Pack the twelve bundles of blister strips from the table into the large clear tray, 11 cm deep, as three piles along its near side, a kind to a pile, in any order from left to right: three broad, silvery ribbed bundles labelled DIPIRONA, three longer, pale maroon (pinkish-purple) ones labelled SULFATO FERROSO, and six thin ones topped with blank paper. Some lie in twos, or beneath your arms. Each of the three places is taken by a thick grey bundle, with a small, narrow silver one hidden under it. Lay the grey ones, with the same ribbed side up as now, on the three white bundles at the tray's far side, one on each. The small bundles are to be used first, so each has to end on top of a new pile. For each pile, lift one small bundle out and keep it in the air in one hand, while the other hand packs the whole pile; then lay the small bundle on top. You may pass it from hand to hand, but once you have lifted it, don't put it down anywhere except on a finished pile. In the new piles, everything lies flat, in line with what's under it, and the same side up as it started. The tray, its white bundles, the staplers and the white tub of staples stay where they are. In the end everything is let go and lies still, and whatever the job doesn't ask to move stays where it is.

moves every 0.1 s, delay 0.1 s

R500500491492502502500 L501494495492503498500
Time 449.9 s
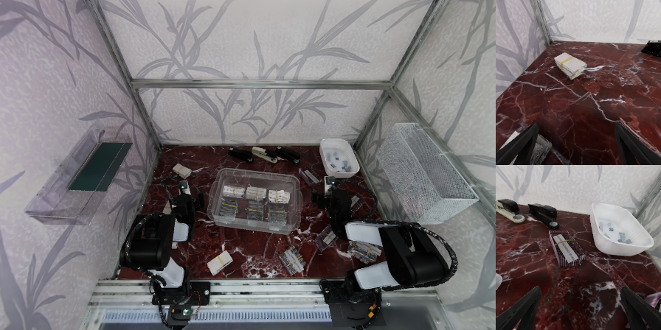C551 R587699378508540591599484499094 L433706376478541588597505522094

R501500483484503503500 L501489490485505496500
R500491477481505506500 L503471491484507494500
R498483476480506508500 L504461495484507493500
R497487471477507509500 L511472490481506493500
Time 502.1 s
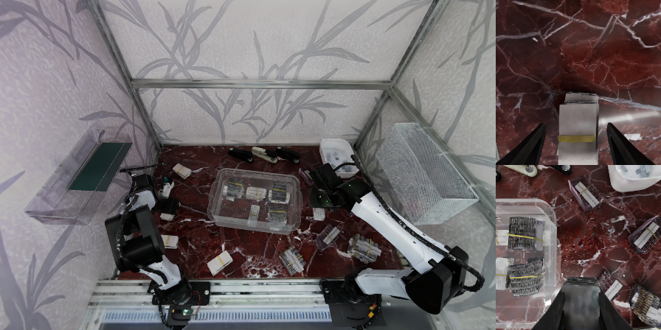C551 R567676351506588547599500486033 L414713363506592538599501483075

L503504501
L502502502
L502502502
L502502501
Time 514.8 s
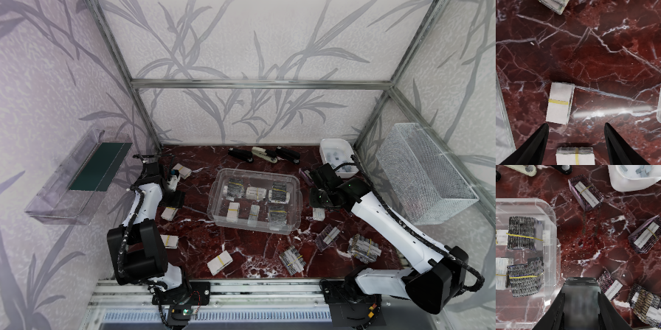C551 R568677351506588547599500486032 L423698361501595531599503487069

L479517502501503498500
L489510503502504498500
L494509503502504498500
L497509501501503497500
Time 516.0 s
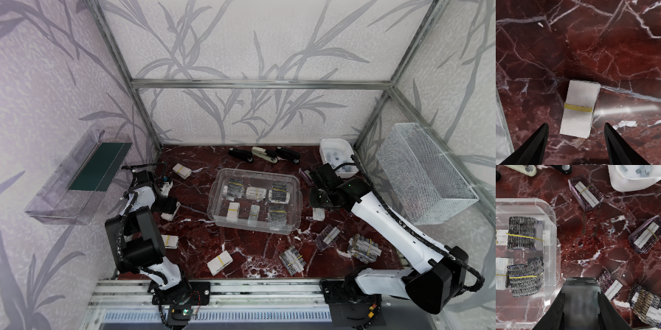C551 R568677351506588547599500486032 L413710360501596528599503488069

L503501501502502497500
L503500501502502497500
L503498501502502497500
L503498501501502497500
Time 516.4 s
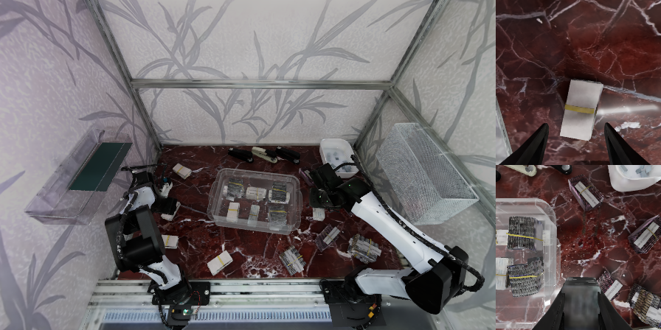C551 R568677351506588547599500486032 L412711360501596528599502488069

L503498500501501497500
L502499500
hold
hold
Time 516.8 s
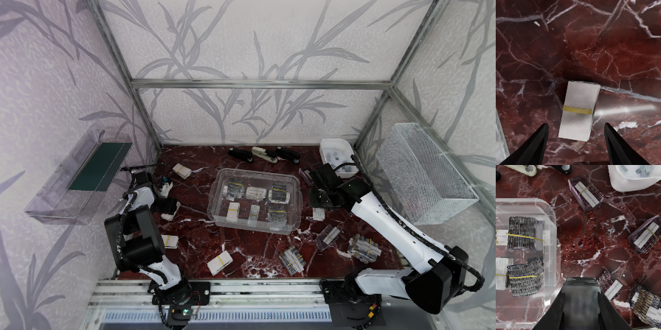C551 R568677351506588547599500486032 L413710360504596529599500487069

hold
hold
hold
L501502502500505501500
L502504504500510501500
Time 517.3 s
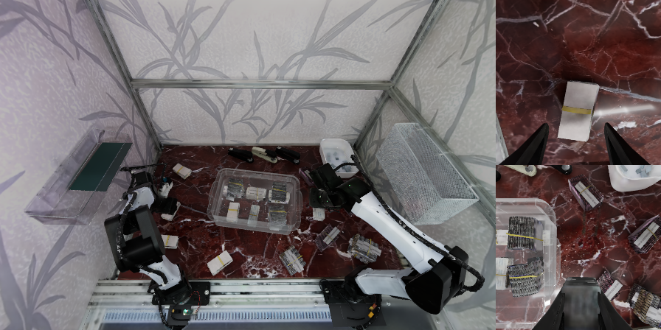C551 R568677351506588547599500486032 L413710360504596529599500486069

L502508507501513501500
L501511509501514501500
L500512509501511501500
L499510509502507501500
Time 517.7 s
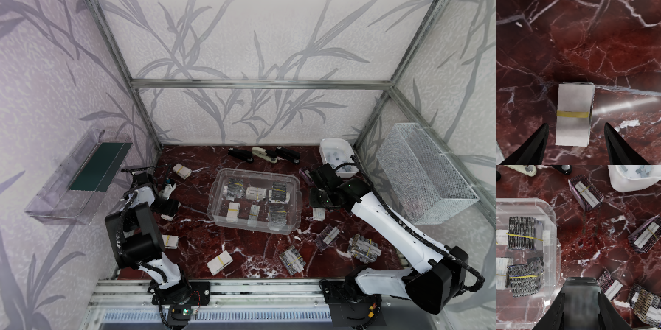C551 R568677351506588547599500486032 L414713360508596527597499476069

L498508508502504501500
L498508507502502501500
L499510505
L499511503
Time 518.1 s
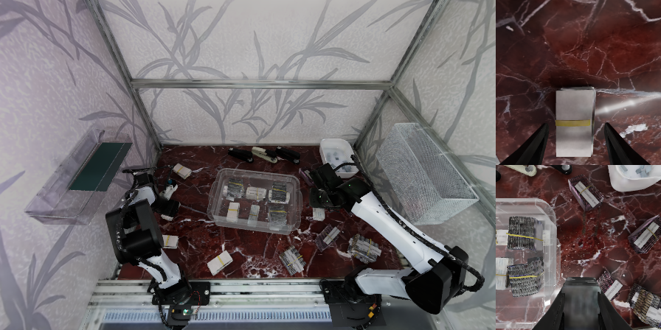C551 R568677351506588547599500486032 L414715361508596528596500471069

L500512501
L501509501
L500507501
L500505501
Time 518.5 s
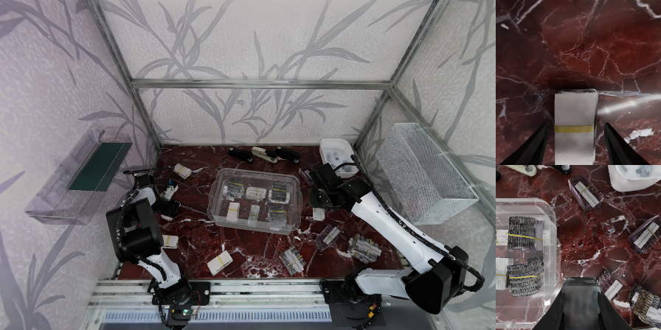C551 R568677351506588547599500486032 L414717361508596528596500471069

L500505501
L501505500
L501505500
L501505500
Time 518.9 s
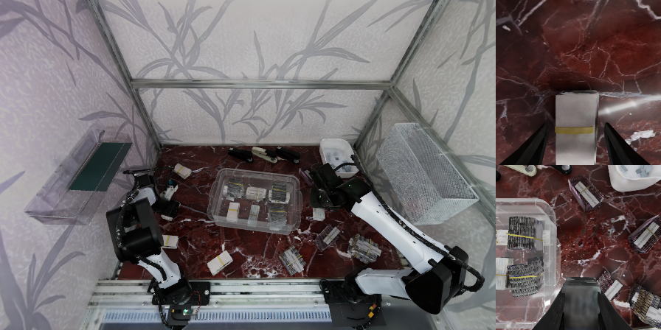C551 R568677351506588547599500486032 L414718362508596528596501471069

L500503500
hold
hold
hold
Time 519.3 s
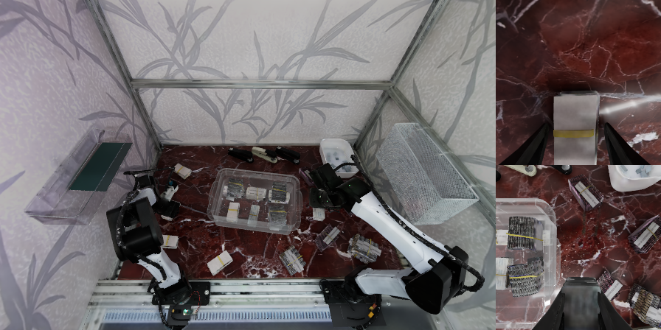C551 R568677351506588547599500486032 L414719362508596528596501471069

hold
hold
L501500500500500499460
L500500500500500499460
L500500500500500500460
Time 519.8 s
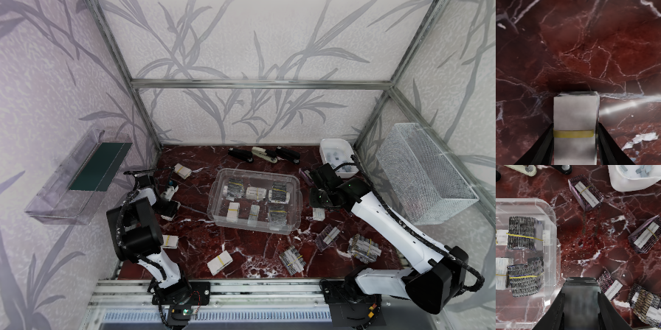C551 R568677351506588547599500486032 L414719362508596528596500471048

L500500499499500500460
L500500500499500500460
L500500500499500500460
L501491497
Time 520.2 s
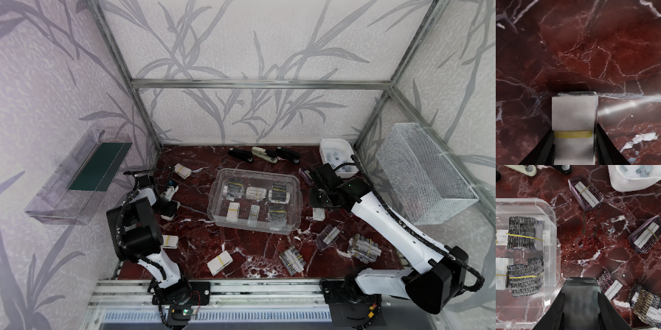C551 R568677351506588547599500486032 L414719362509596528596500471045

L502483495497500499490
L501474497498500500490
L499465502501500501490
L498469504503500502490
L498475503503500502490
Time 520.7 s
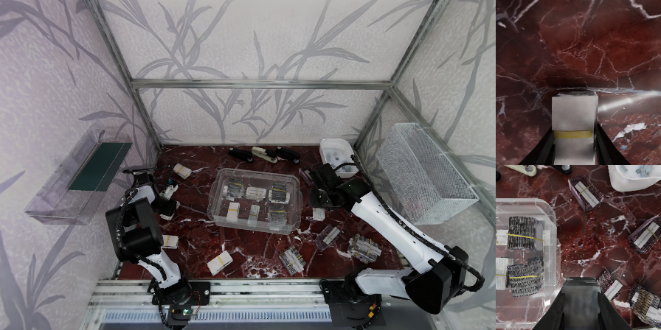C551 R568677351506588547599500486032 L414715361510596525596498471045

L499484502
L499487502
L498487504503500502490
L498487505503500502490
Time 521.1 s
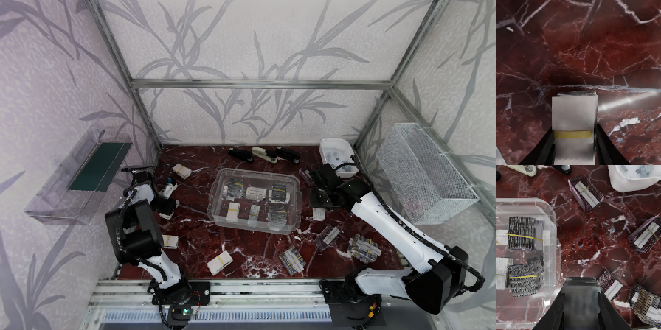C551 R568677351506588547599500486032 L415713361510596525596498471045

L498488505503500502490
L498491503
L499495501
hold
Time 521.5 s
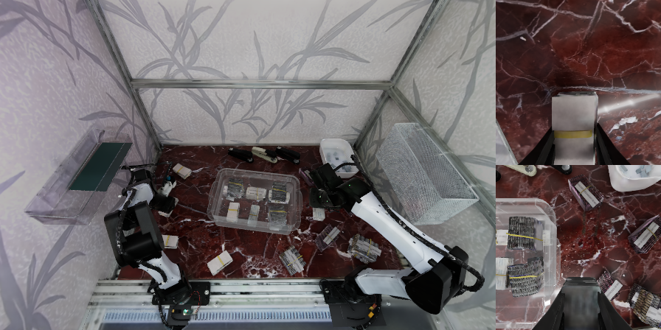C551 R568677351506588547599500486032 L414710362509596528596500471045

hold
hold
hold
L509489497499497499490
L518477495497495499490
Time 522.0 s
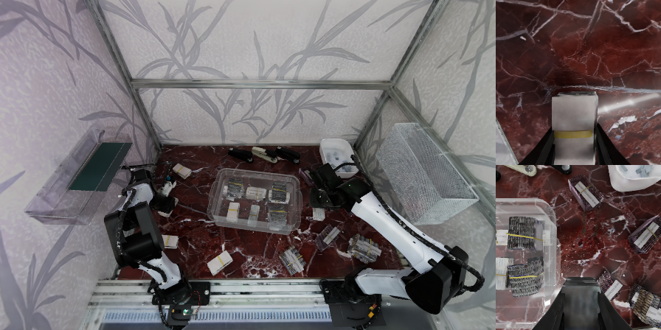C551 R568677351506588547599500486032 L414710361509596527596500471045

L536465495498494499490
L550460496499493499490
L558462493498491498490
L558465492497490498490
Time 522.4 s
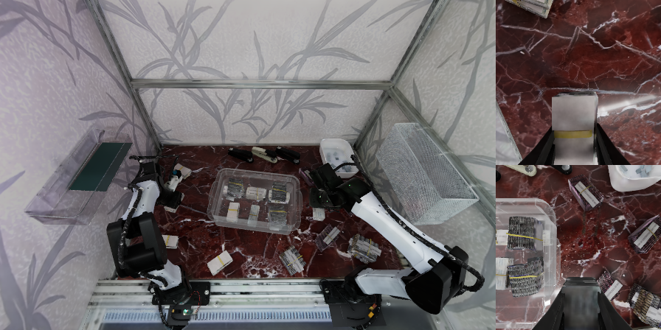C551 R568677351506588547599500486032 L426698362508595529596501472045

L549472493497489498490
L541478494497489499490
L536483494497489499490
L523490495497490500490
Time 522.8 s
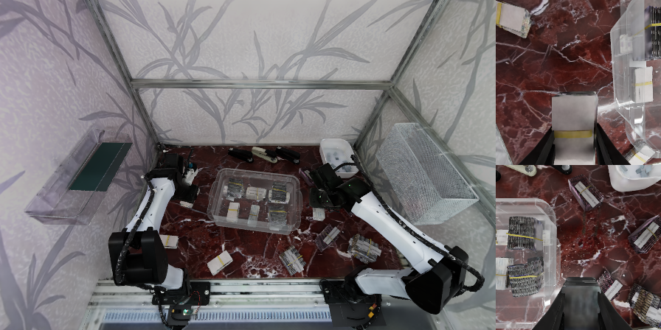C551 R568677351506588547599500486032 L444687361508595530597499475045

L525492497498491500490
L529492497499491500490
L538490499501493500490
L529493500501493500490
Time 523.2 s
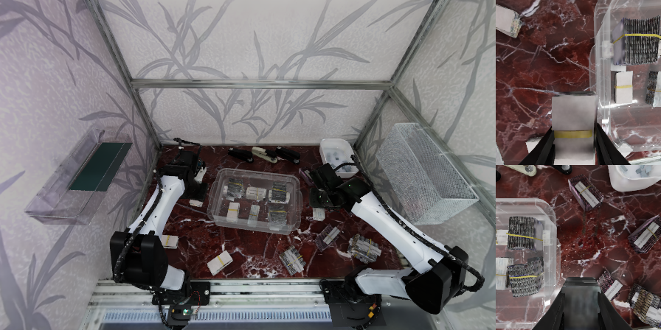C551 R568677351506588547599500486032 L454683360507595529598499479045

L528498500500492500490
L530503500500492501490
L538505500500493501490
L530508502500494500490
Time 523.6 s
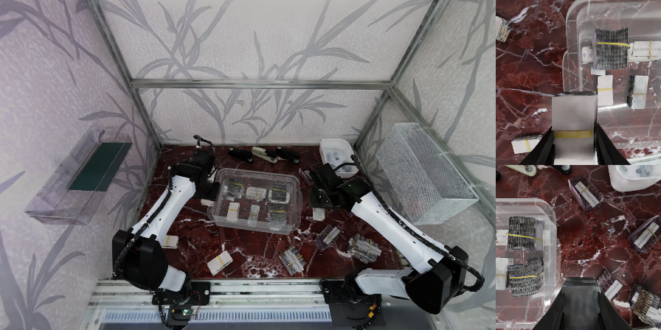C551 R568677351506588547599500486032 L466681358508595531598498481045

L527516505500494500490
L528522507501494500490
L529524508502495500490
L527534508501496500490
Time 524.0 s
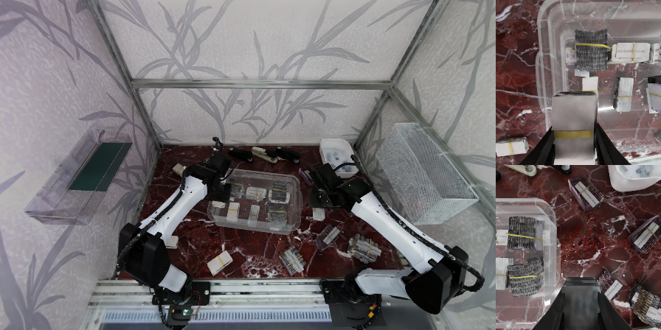C551 R568677351506588547599500486032 L476683358508595531598497482045

L521543509501495500490
L520550510501495501490
L515539509501496501490
L511537509502497500490
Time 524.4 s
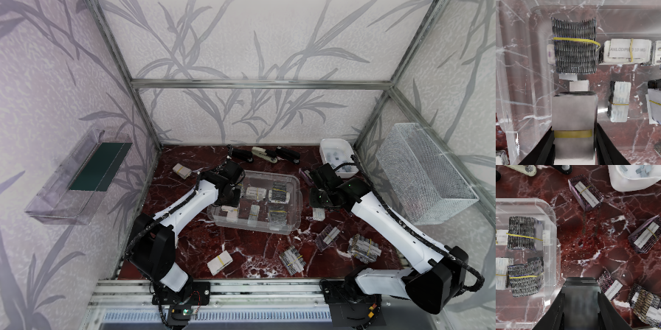C551 R568677351506588547599500486032 L483693358508595530599497484045

L506535509502497500490
L504539506501497501490
L504538505
L504530504
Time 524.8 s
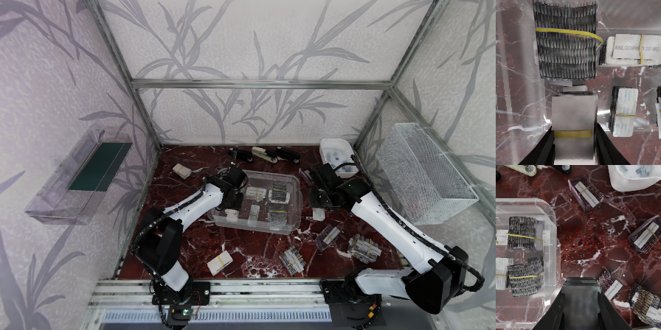C551 R568677351506588547599500486032 L485701359508595531599496485045

L502525502500499502490
L500523501
L498524498499499503490
L497524497498499504490
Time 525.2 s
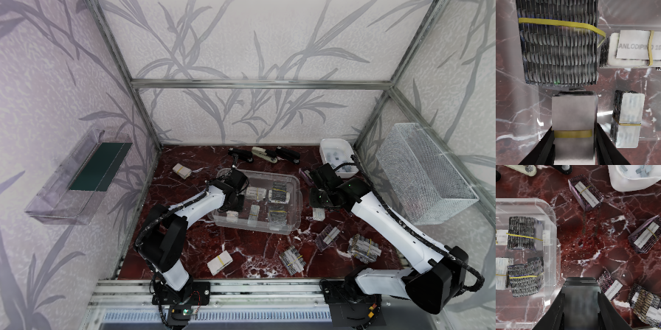C551 R568677351506588547599500486032 L486705360509594532599496485045

L497524496498499504490
L497523497498499503490
L496524496498499503490
L496521496498499503490
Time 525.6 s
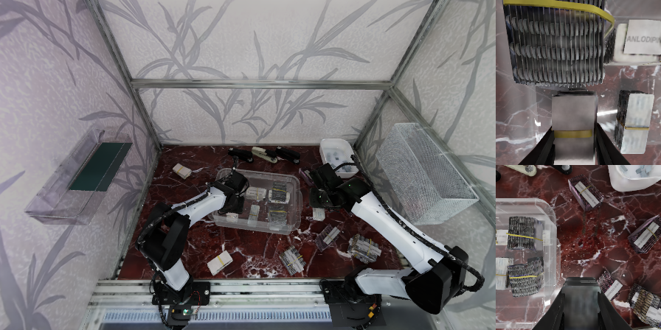C551 R568677351506588547599500486032 L486708359508595531599497485045

L497519497498499503490
L497516498498499503490
L497515498498499503490
L497515498498499503490
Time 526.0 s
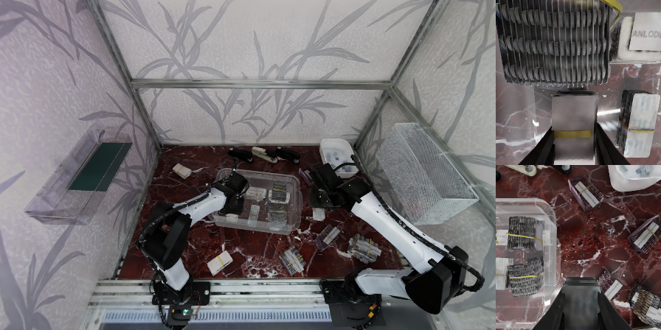C551 R568677351506588547599500486032 L486710359508595530599497485045

L497514498499499503490
L497512497
L498507498
L500503500
